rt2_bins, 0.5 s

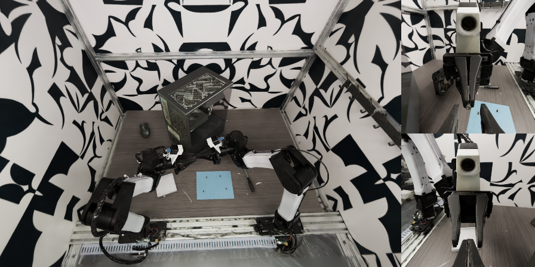R 271 51 210, -20 98 -1, 98 20 -1, 3. L 264 79 205, 19 -98 -1, -98 -19 1, 27. Camera -105 68 887, 60 -4 -80, -5 -100 1

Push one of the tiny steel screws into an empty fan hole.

0 128 128 128 128 128 128 255 128 128 129 128 128 128 180
